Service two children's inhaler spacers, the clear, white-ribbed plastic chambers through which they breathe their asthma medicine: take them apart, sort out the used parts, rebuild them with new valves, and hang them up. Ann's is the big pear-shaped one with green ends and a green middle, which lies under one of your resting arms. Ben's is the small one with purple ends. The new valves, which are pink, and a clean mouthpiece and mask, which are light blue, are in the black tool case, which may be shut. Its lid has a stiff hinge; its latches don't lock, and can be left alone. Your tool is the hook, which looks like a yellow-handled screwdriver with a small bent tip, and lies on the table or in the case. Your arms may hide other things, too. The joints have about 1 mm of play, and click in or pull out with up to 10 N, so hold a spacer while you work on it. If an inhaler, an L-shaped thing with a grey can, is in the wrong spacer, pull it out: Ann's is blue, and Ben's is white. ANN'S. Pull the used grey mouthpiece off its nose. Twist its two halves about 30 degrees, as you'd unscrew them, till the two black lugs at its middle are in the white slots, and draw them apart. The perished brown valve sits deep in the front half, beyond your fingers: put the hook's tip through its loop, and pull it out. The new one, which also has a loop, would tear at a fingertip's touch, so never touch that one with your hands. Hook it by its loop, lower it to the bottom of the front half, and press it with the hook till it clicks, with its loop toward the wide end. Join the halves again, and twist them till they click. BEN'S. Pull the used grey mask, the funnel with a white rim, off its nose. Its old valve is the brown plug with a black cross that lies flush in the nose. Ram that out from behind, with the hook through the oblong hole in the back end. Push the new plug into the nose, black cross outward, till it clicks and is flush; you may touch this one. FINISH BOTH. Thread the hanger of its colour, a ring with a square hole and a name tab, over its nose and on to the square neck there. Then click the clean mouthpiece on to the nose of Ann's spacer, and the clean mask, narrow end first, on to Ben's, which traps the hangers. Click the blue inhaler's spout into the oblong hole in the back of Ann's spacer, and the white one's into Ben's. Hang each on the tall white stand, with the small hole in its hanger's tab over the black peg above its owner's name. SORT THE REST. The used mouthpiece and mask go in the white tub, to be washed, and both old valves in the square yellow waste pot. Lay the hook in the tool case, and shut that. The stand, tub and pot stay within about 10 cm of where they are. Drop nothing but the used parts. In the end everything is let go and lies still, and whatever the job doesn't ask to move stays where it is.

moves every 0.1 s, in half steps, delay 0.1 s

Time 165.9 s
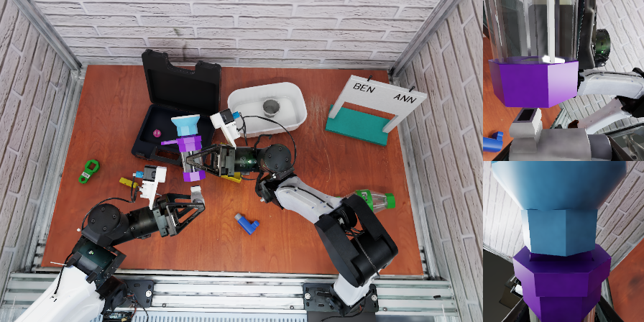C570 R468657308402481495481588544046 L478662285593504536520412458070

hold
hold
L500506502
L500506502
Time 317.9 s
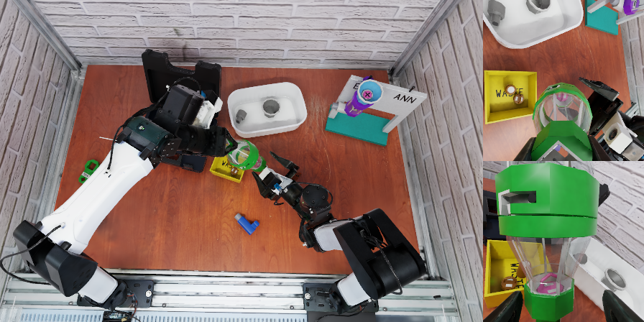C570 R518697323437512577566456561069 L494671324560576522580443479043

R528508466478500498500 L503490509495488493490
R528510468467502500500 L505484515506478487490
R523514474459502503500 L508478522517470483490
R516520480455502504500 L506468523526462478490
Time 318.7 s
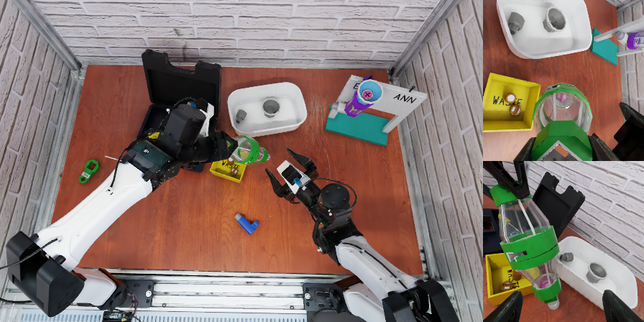C570 R525683322441517579574471561069 L494674326559567545576435496043

R508494503451506514500 L501428531536462460490
R507490507449508515500 L499428528534464457490
R507490507449510515500 L499422526534464455490
R508486512446512517500 L499414526537464452490
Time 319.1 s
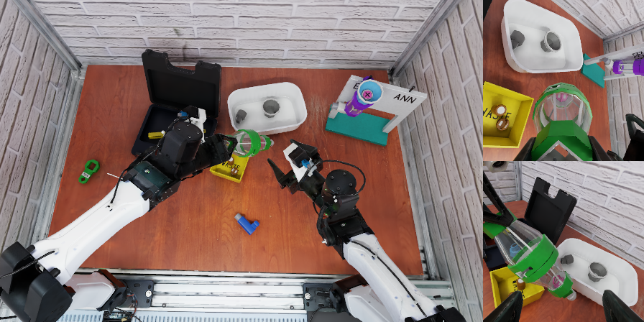C570 R525676325442522579578485561069 L494675327558557558569427502043

R510484514446514519500 L500410524537466450490
R511482520445518521500 L496408524536466448490
R508486522444518520500 L493406525536466446490
R508496526440522520500 L492404523535468443490
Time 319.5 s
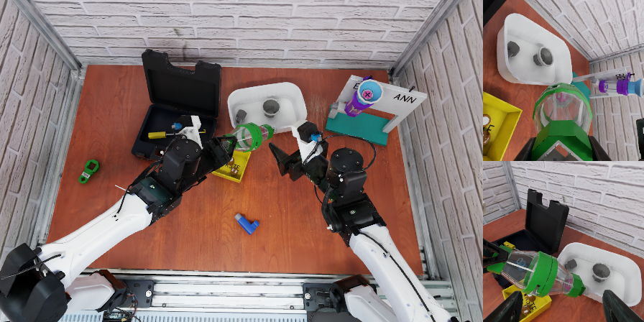C570 R526663331445529578582506556069 L494675328556541572554416505043

R510498526437524521500 L490404521535468441490
R511502526437526521500 L491406519533470441490
R512504524439528522500 L489412516531472441490
R512508524439528522500 L489420516529472440490
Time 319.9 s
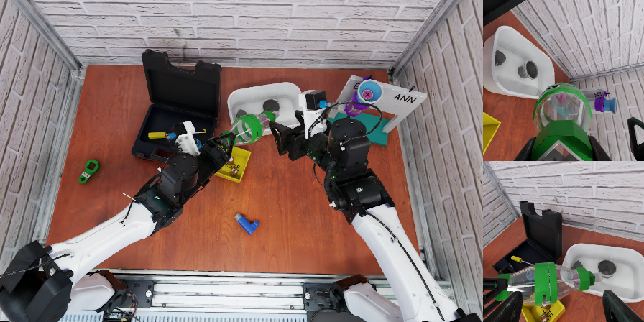C570 R525656337448537577586525545069 L493671329554525581537407504043

R510512522439530522500 L487432516527474440490
R508514522442532520500 L486440512525476439490
R505518519444532520500 L484440509523476437490
R499524516444534520500 L482436507524478435490
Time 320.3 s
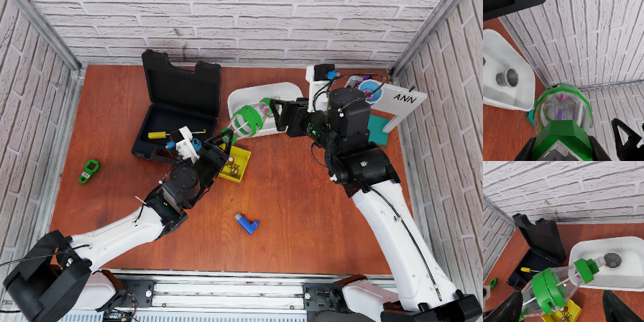C570 R526650343454547575586544526069 L493670330548509587516401501043

R495528515444534520500 L482434507524478433490
R487536518446536519500 L483446505519480438490
R479542516446536519500 L483460503516482444490
R473554515448536517500 L484462501514486458490
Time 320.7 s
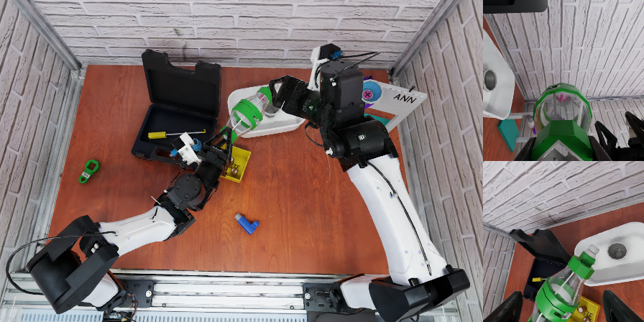C570 R523647350461556573581559499069 L492669331540493591490401496043

R473558513451536514500 L482462499514490470490
R481558505458530509500 L484458499512492478490
R484552501465524504500 L486460498511494484490
R488548498471518501500 L491468496510496488490
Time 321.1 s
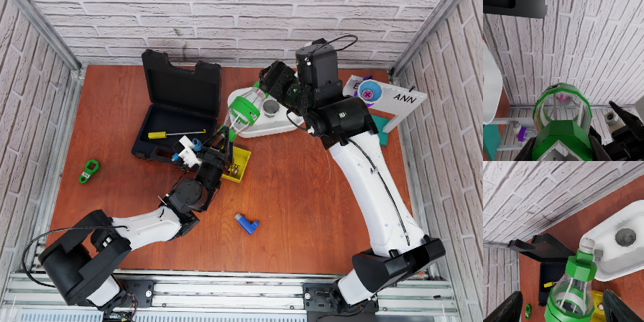C570 R519650354466564569574563478069 L491668332535487593481402494043

R490542500478512500500 L492472497508498491490
R488542498480510498500 L494476497507498493490
R490540498480508496500 L496484497505498495490
R486536499482506497500 L498490498
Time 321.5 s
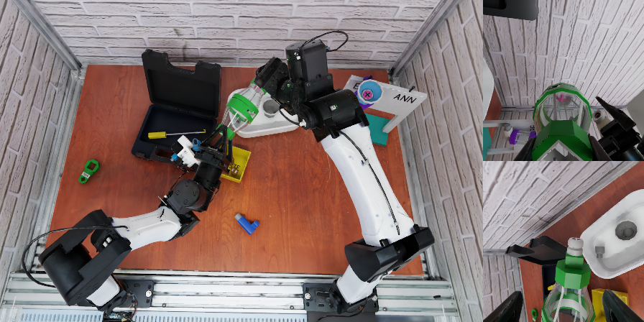C570 R517651356468566568571564471069 L490666332534484593478403491043

R486536499482506497500 L500494500
R489540496483504495500
R493538493483502495500
R498538489485500493500
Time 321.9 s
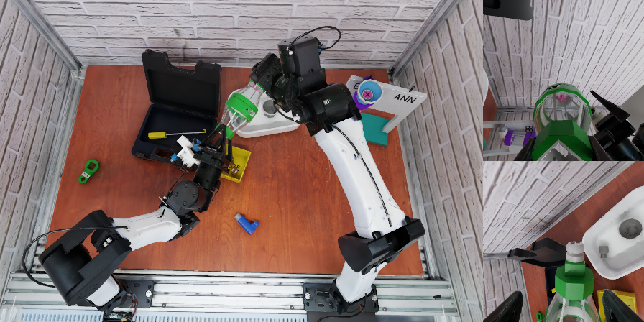C570 R515652358469567567569565467069 L490665331533482593476403490043

R500534488487500494500
R500534488487500494500
R500534488487500494500
R500534488487500492500
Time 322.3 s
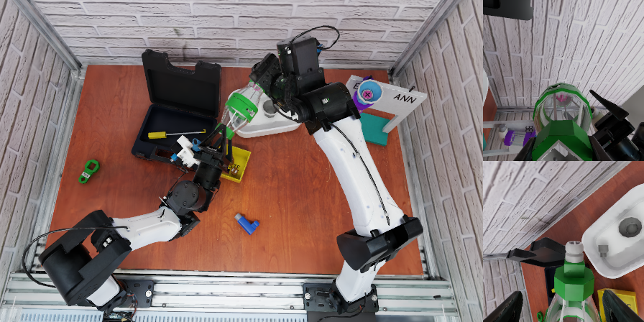C570 R515652358469568567569564466069 L490665331533482593476403490043

R500530490489498494500
R499522492493498495500
R499510496
hold
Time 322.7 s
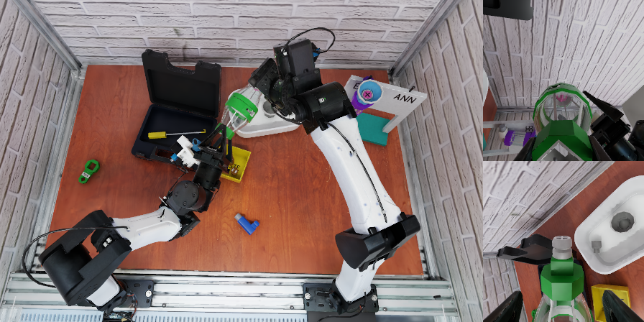C570 R515656357471572563570561463069 L490665331533482593476403490043

hold
hold
hold
hold
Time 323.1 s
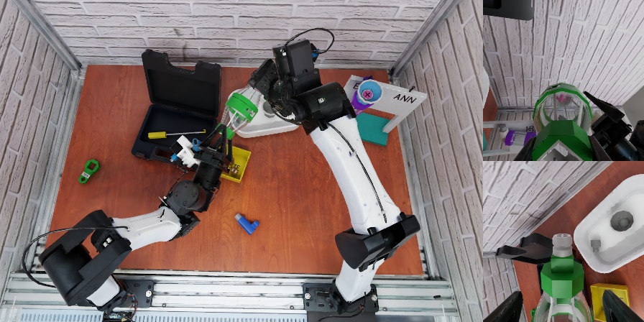C570 R515656356471572563570561463069 L490665331533482593477403490043

hold
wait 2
R494514509
R489524516
R486532522500500502500
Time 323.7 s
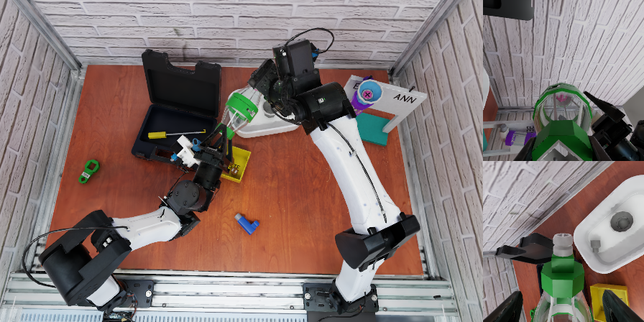C570 R514657357471572563571560464069 L490665331533482593477403490043

R486530520
R486524520
R489516518
R489512518
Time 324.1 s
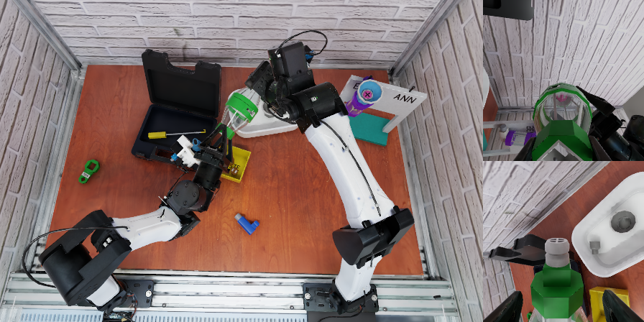C570 R513661359471573562571560463069 L490665331533482593477403490043

R489512518
R489512518
R489512518
R489508514
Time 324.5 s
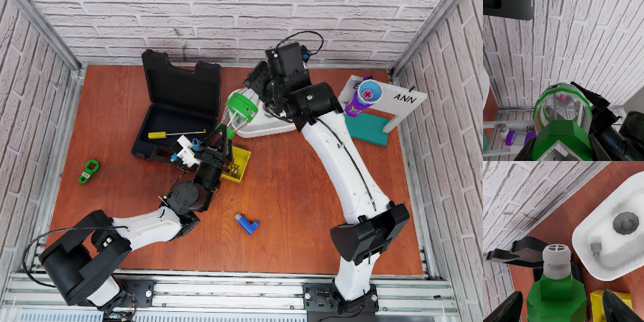C570 R512664361472573562571559463069 L490665331533482593477403490043

R492500511
R495494507
R495494507
R495496505
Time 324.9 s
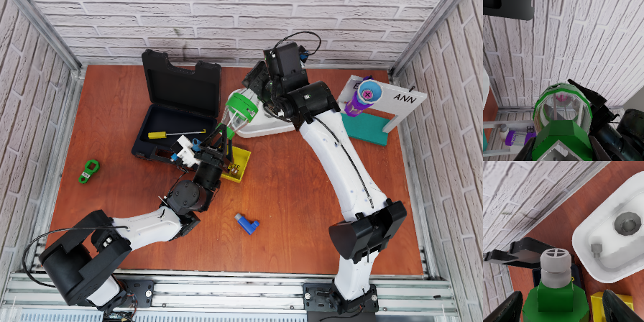C570 R512665362471573562571560463069 L490665331533482593477403490043

R495496505
R495496505
R497498504
hold
hold
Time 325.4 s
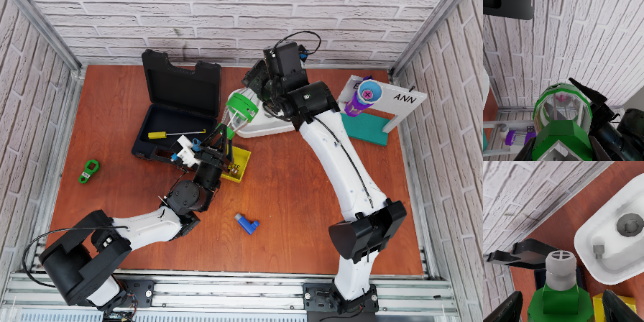C570 R511664362471572563571560463069 L490665331533482593477403490043

hold
hold
R498498500500498502460
R498498500500498502460
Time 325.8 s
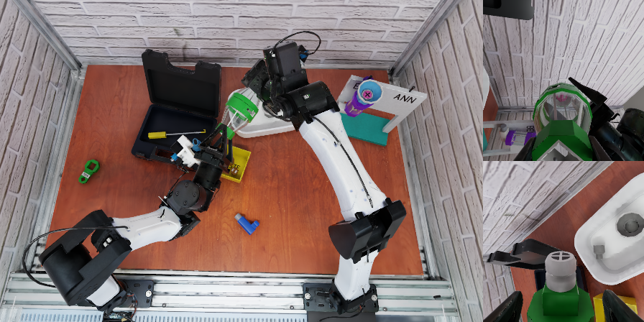C570 R511665362471572563570561463051 L490665331533482593477403490043

R498498500500498500460
R500498500500500500460
R500498500500500500460
R500498500500500500460
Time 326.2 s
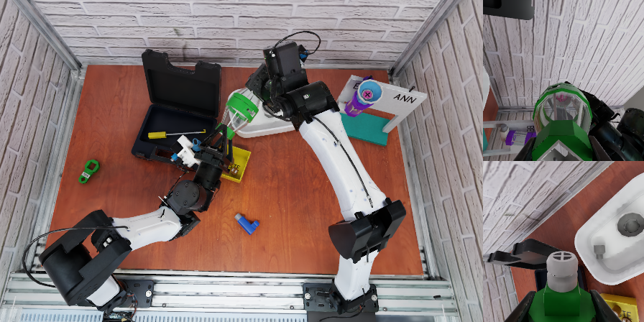C570 R511665362471572563570561463044 L490665331533483593477403490043

L500500498500500500518
L500500498500500500518
L498500500500500500517
R500494498 L498512500
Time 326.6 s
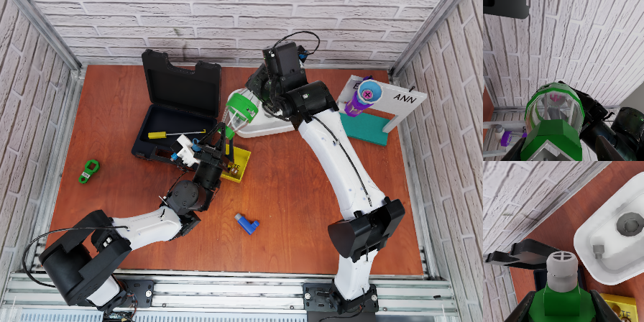C570 R511665363471573563571560463044 L490663331533480592475404488060

R500492498 L500512500
R500492498 L500512498
R500492498 L487520473495502505500
R500494498 L473528448495502507500
R500492498 L465528437495502507500
R500492500 L453532469489504518500
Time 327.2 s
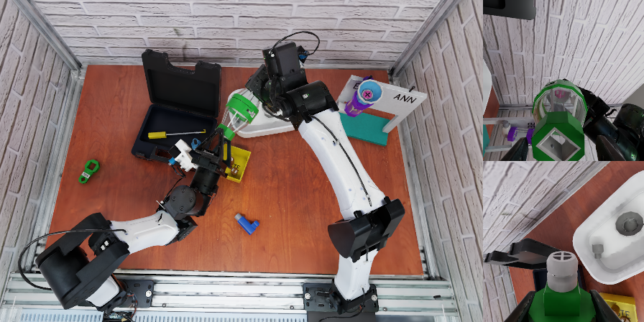C570 R511666362471573562571560462044 L488667325535483592477403491060

R500492500 L442542508483506529500
R500492500 L452546518483504529500
R500492500 L453570524475510538500
R500492500 L458592521468516545500
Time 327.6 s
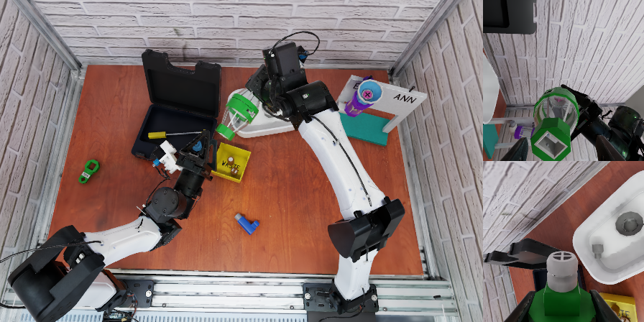C570 R511666362471573562571560462044 L480666327538488592484402494060

R500492500 L463586516469514539500
R485484493512488502490 L453584514468514541500
R468478486522478502490 L452590510466516543500
R464474485524476502490 L452584508469514539500
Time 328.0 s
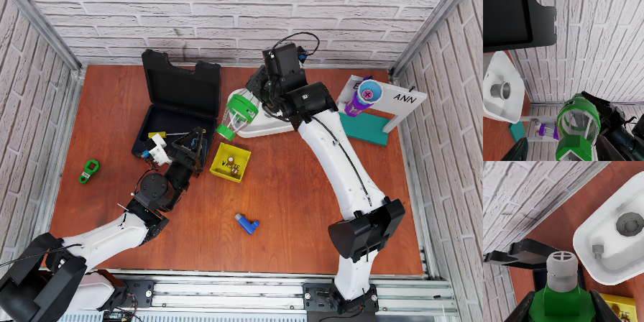C570 R511668362470573562572560465044 L473673332544504590500400505060

R456454486532470504490 L442580508471512539500
R451442489539468507490 L442576508470514541500
R459446491535472506490 L444564508475510536500
R455450488535470506490 L437556509477510537500
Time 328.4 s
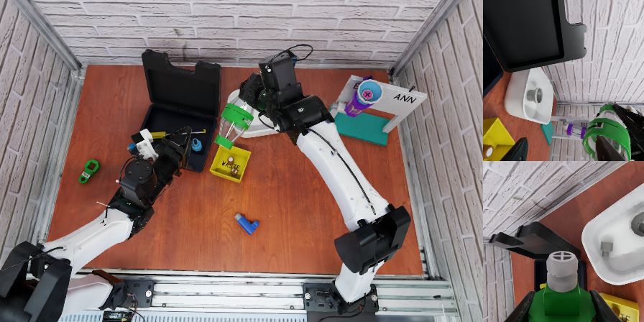C570 R505666359462567564576562480044 L464680335545519587514402514060

R451450487538468505490 L436556505477512537500
R458458486534470504490 L438550505478510535500
R456458482536468504490 L435550502478510535500
R455456482537466507490 L431552498475512536500
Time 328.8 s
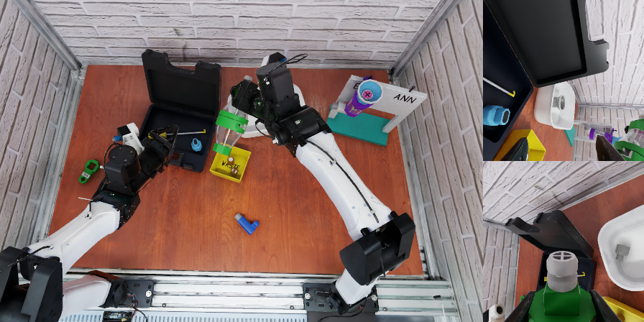C570 R499665356453559566577564498044 L454685338544533584529407521060

R461460481533470506490 L436550497478510533500
R455458478535468506490 L430554492476512534500
R454458475537466507490 L429560489473514538500
R460462476533470506490 L437558489474512534500
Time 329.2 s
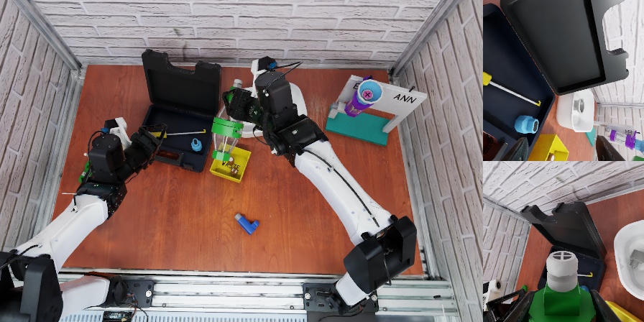C570 R493665353443551565576563517044 L444688341541544580543413526060

R458462474533468506490 L433564486471512535500
R456464472537466507490 L431574477467514537500
R462464473533470508490 L435568478470512531500
R459468466535468508490 L429566475470512533500
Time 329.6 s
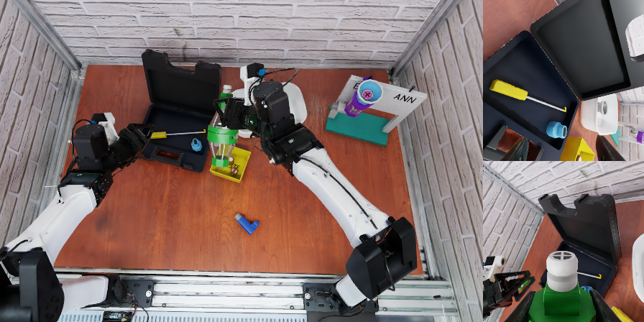C570 R488666349434544561572560534044 L433692342537556575557423529060

R458466464537466509490 L426566472467514535500
R463466467533470508490 L434560474470512529500
R460466462535468508490 L428560469470510531500
R458468460537466507490 L426564462467512535500
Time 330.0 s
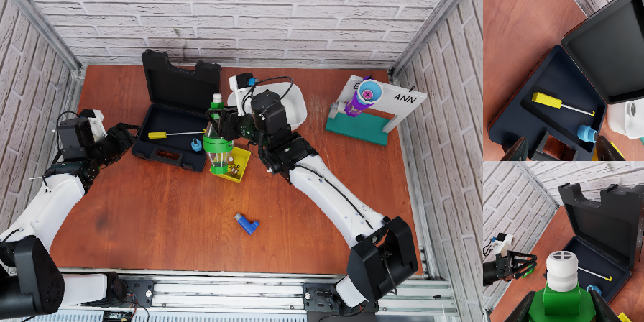C570 R482667344425537554565556552044 L422697342530567568570436532060

R464472461533470506490 L433558466470510531500
R463476457535468506490 L424558462470508533500
R462478452537466509490 L418560457467508537500
R467478457533470508490 L424556458468504533500
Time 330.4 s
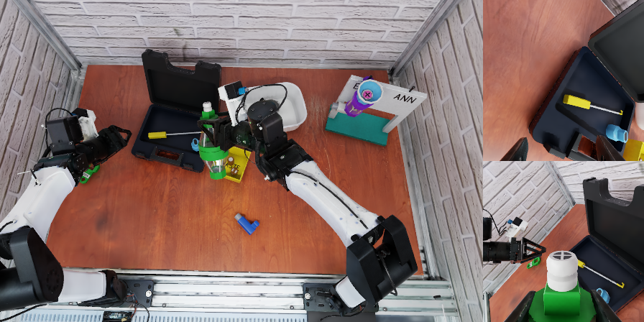C570 R477668339418532548557550565044 L413701341524575562579448533060

R464480451533468508490 L421556455467504537500
R461482446537466507490 L418558449465506538500
R468488452533470506490 L426554450467504535500
R465496445533468506490 L421554443465504536500
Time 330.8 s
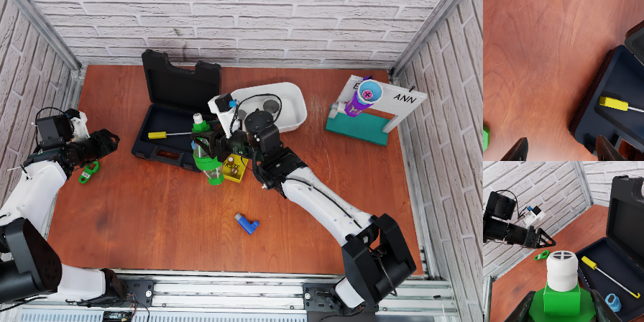C570 R471670331411525537545541580044 L400706339510584554588467534060

R464500441533468506490 L420554435463506538500
R468500450530472505490 L431548441466506532500
R466508441530470505490 L430548437466504532500
R463514434532468504490 L431548433464504532500
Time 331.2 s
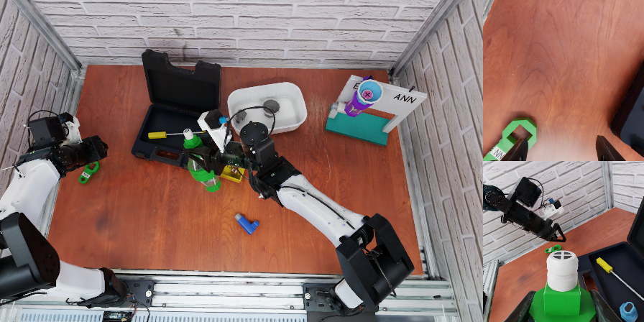C570 R467671323406521528534532588044 L392710335500588547592482534060

R469518444528472503490 L442544439467502527500
R467526437528470503490 L461540446471500517500
R468530439526472503490 L480532456476498510500
R468536439524472502490 L491528462479498504500
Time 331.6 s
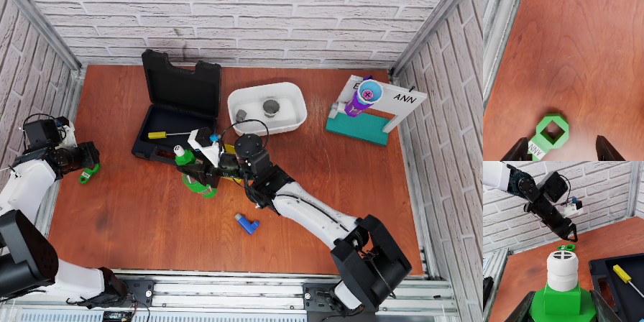C570 R462673314403517518521521595044 L385712331491590542594495533060

R477532457518480501490 L493526462481498503500
R482528464514482501490 L494526464482496501500
R485524469514486501490 L494526464482496501500
R486524467512486500490 L496524467484496501500
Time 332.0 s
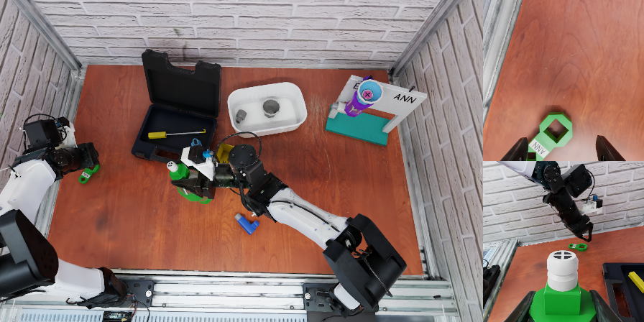C570 R458675306402516509511513598044 L385713330489591540595497532060

R486530467508486499490 L496520475488498500500
R489528474506488499490 L499512484492498499500
R489528480506490499490 L502510490
R489526482506490499490 L503506494
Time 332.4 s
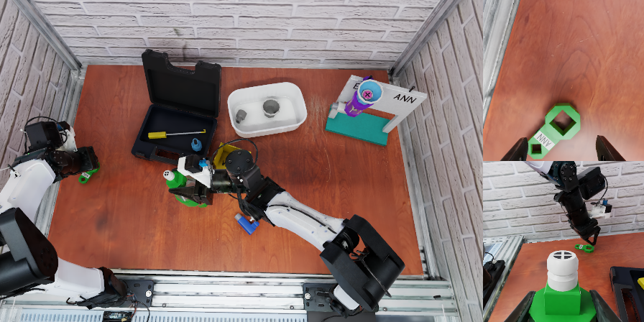C570 R456677302401515504506509599044 L384715327489593534594499534060

R489526480504490501490 L502502498
R489528480504490499490
R493526482502492498490
R494524487502492498490
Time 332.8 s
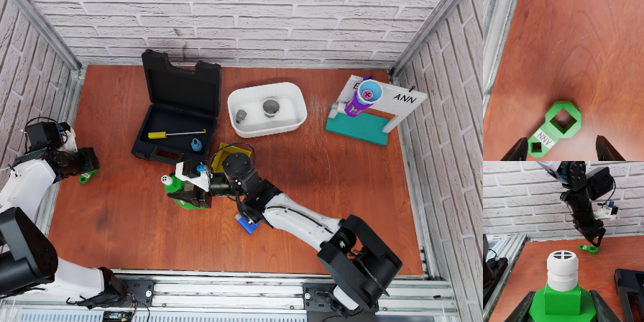C570 R455678299401515502503506600044 L384716327489594533594499534060

R497522493
R497522495
R497522495
R498520498
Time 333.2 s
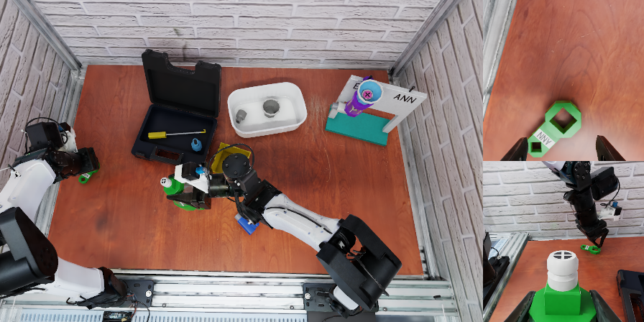C570 R455678298401515500501506600044 L384716327489594533594499534060

R498518498
R500510498
hold
hold
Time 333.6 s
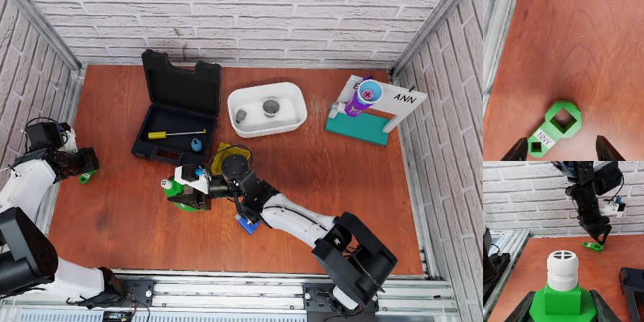C570 R455681298401516499500506600044 L384716327489594533594499534060

hold
hold
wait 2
L501514506
L502528513500502502500
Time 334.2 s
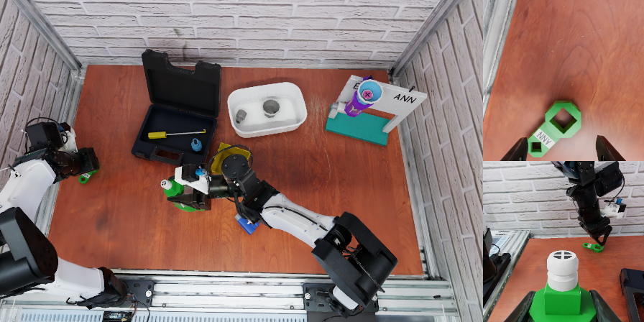C570 R454680298401515499499506600044 L384716327489594533594499534060

L501538516
L501536518
L499526518
L497512518
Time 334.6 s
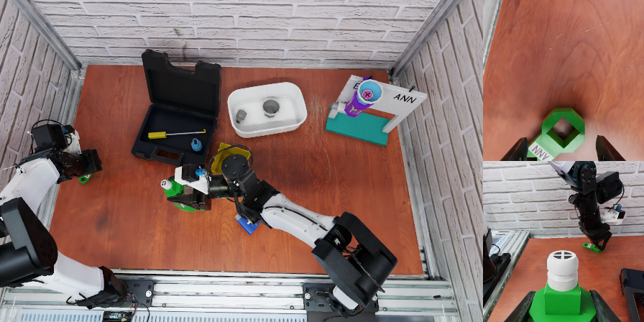C570 R454680298401515499499506600044 L384722327490594531594499534060

L499510516
L499512514
L500516512
L500518510
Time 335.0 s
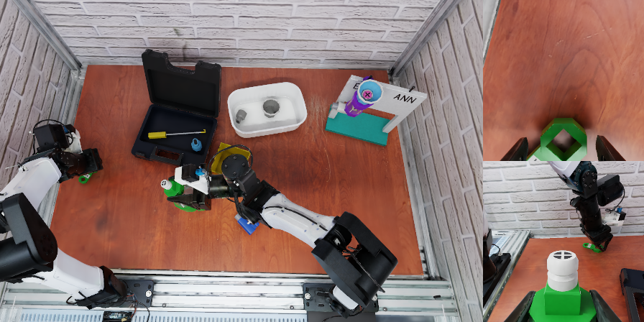C570 R455680298401515499499506600044 L383724329489594533594499534060

L500518510
L500512510
L500506510
L501502508
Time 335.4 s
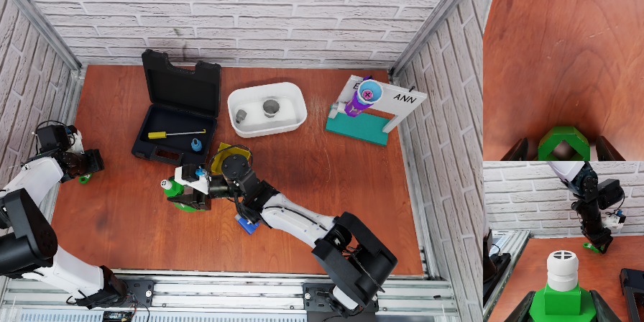C570 R455680298401515499499506600044 L383726330489594532594499534060

L503500507
L503502507
L503502505
L501502504
hold
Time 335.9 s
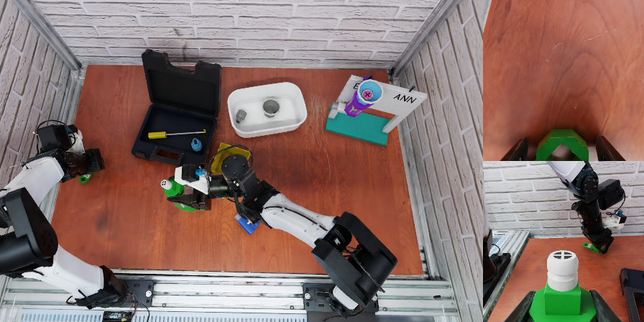C570 R455680298401515499499506600044 L383726330489594533594499533060

hold
hold
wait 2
L500498500500500500460
L500498500500500500460
